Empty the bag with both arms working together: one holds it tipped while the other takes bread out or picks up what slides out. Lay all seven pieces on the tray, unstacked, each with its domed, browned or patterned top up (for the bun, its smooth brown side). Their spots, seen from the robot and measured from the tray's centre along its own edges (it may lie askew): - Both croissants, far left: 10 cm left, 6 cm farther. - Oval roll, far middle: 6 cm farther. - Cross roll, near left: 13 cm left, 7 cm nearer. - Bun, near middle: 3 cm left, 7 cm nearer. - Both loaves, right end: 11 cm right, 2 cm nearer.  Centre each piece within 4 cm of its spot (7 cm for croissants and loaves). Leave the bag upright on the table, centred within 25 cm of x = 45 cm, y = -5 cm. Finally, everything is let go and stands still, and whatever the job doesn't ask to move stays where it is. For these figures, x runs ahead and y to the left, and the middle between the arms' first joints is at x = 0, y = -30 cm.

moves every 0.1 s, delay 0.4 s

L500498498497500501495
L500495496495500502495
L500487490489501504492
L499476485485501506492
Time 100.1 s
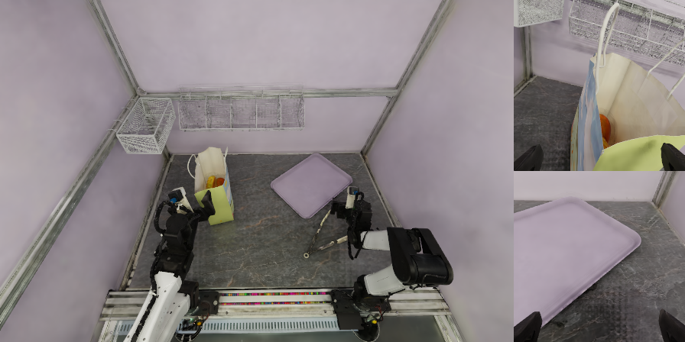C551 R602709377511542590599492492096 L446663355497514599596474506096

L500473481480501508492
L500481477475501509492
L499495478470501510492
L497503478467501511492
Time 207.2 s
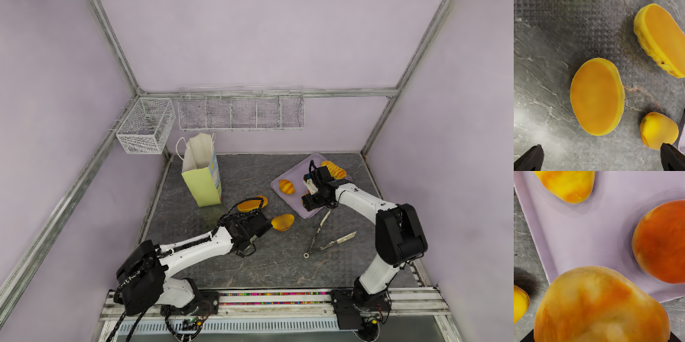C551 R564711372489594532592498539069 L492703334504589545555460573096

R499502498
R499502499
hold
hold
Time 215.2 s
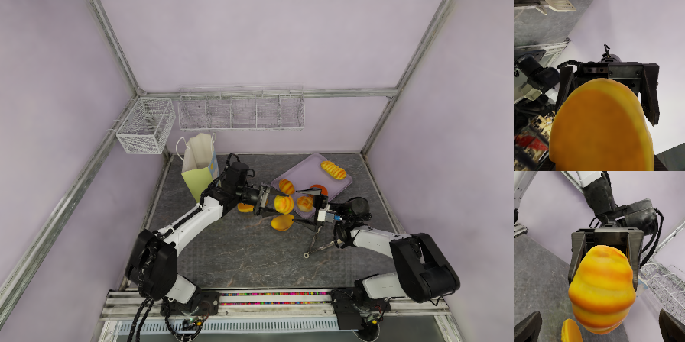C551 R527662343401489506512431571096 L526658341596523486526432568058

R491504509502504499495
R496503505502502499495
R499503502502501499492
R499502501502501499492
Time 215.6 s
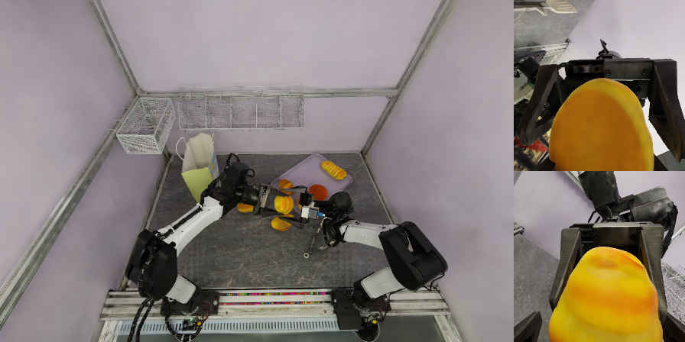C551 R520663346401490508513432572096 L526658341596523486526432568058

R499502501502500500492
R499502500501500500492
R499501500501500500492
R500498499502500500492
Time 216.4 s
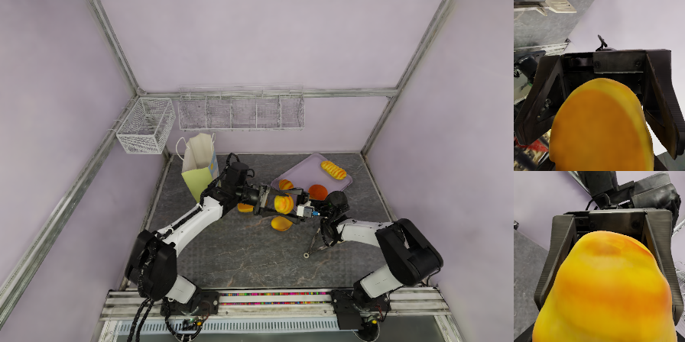C551 R519665348401490511514431571074 L526658341596523487526431568058

R500498499500499500492 L500500500500500500514
R500499498500499500492 L500500500500500500514
R501498498500500500492 L500500500500500500534
R503498497499500500492 L500500501500500500525
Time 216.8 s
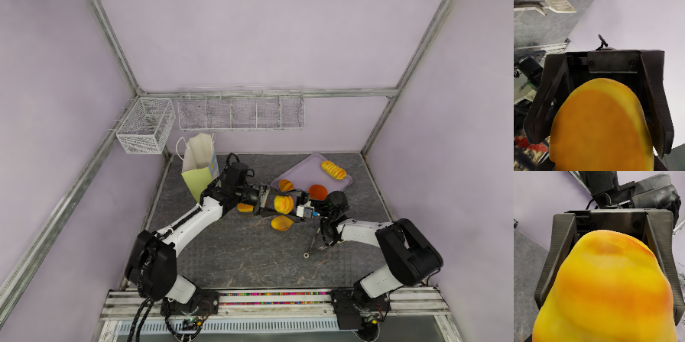C551 R519664348401490511515430570062 L526658341596523487526431568058

R511498496497502499492 L494501502501500500513
R519499495494505497495 L488502504503500501500
R524506500489509494495 L480505507508501502500
R528514507484512492506 L475507508512502504500
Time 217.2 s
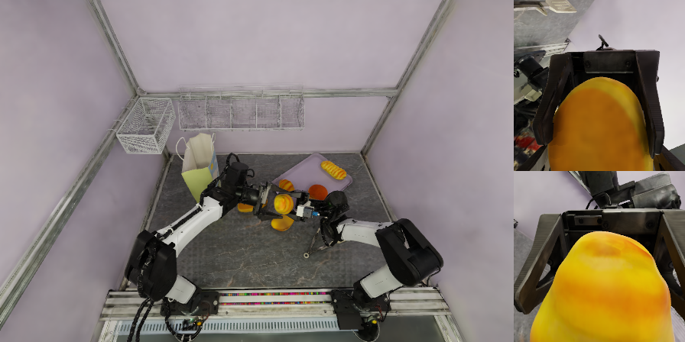C551 R519664348401490511515430570055 L526658341596523487526431568096

R523525520479515490500 L482504504510503503500
R520534528475517489500 L490501499506503501500
R516538533474517488500 L497501496502503500500
R517532535475518488500 L499500496
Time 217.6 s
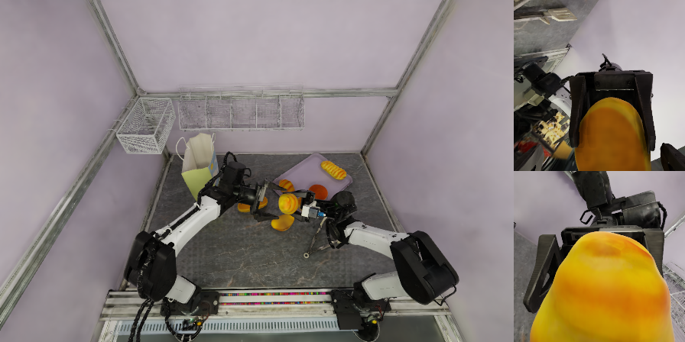C551 R524659346402492516517431571055 L522660344596526490526428564096

R517525535478518489500 L498505499506503503500
R518525534479518489500 L498511501513504505500
R518527532479518489500 L499516504519505508500
R518529533478518489500 L501521507522504510500
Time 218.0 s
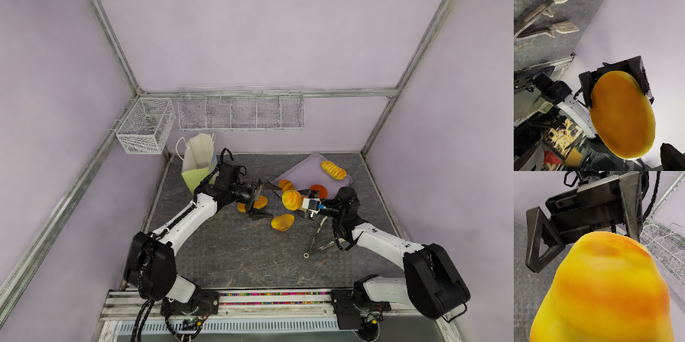C551 R529667354405508531522447582055 L519660344595528490528424559096

R518532533477518489500 L503526508523504512500
R519534533477519489500 L504530509523505513500
R520533532477519489500 L505531509522507514500
R520532531477519490500 L504530511523507514500
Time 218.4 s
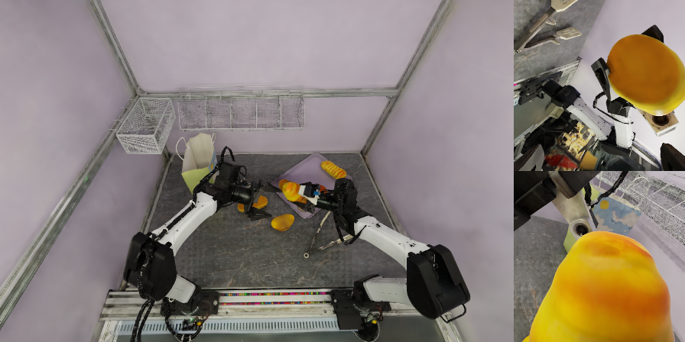C551 R533671363413523544532459585055 L518661344594534492534417545096

R521531531477519490500 L503530510523508515500
R521532530477519491500 L503530509523509515500
R521532530477519491500 L503530509522510515500
R521532529477519491500 L503530510522510515500
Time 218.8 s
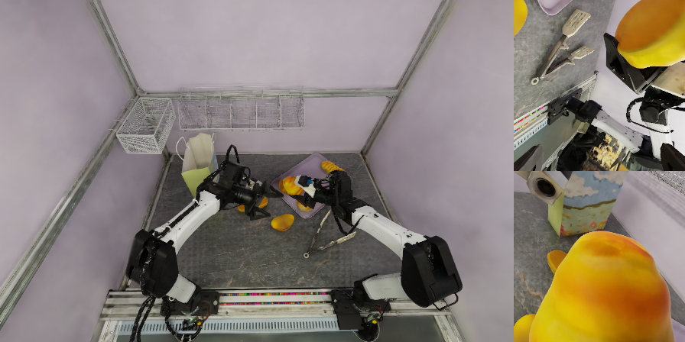C551 R538679373425542552542470586055 L520668346589545495545414523096

R521533528477520491500 L502530510521511515500
R522533527477520491500 L502529510521512516500
R522534526477520491500 L502529510521513516500
R523534526477520491500 L502529509520514516500
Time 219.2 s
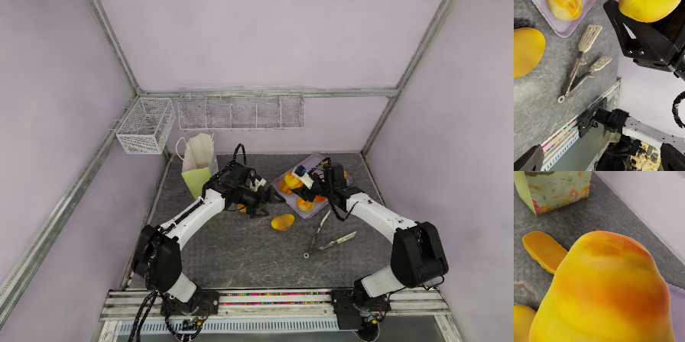C551 R542685382440559553554482582055 L521674347582557498557418499096

R523535525477520490500 L501530508519514516500
R523536524477520490500 L501530509519514516500
R523537522477520490500 L501529509518515516500
R524538520476520490500 L501529509518516517500
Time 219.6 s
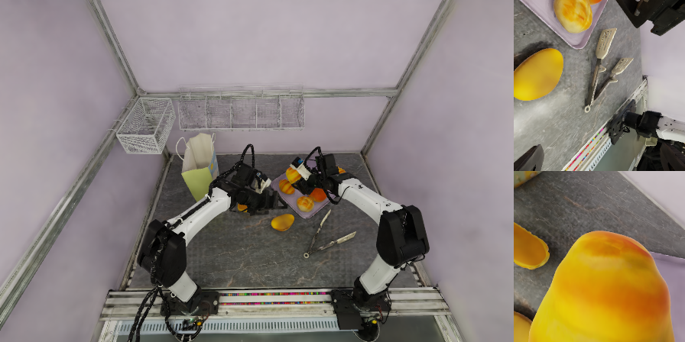C551 R546692391455574550566490574055 L522680348574567501565428475096

R524538517477520491500 L501528509518517517500
R524538515477519491500 L500529508517517517500
R522533507480516493500 L500529508516518517500
R519529502483513494500 L500530508516518517500
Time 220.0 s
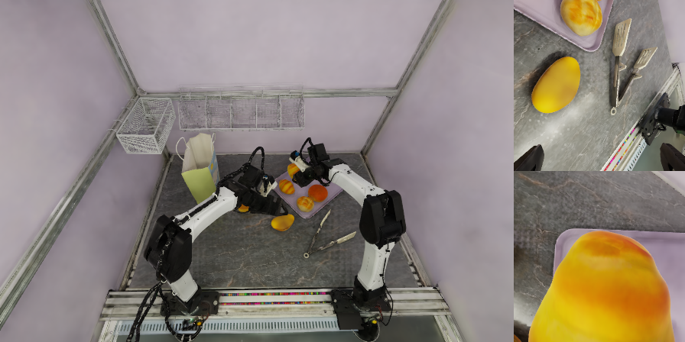C551 R550699401471586542577495563055 L522686349565576503568443454096

R515522494486509496500 L500530508515519517500
R511517493490506498500 L499530507515519518500
R509515493492504499500 L499528508514519518500
R508515495494504500500 L499527508512517517500
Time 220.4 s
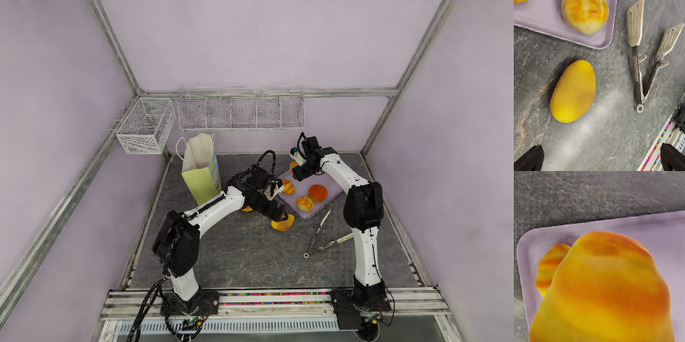C551 R554706408484593532585497552055 L523693350555583506565462434096

R507514497495503500500 L498523507510514514500
R507513499496503500500 L497522505508512512500
R506513499496502500500 L497520504507510511500
R503510499497502500500 L498520504506510511500
